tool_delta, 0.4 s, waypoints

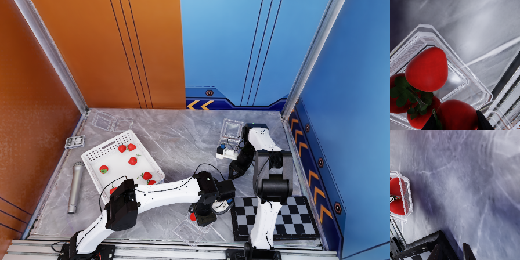R 150 841 436, -39 87 -29, 50 47 73, 22. L 20 864 266, -3 99 -13, 31 -12 -94, 37. Camera 920, -1 77 64, 100 1 0

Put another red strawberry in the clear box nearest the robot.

R500500500500500500500 L505505518501503500489
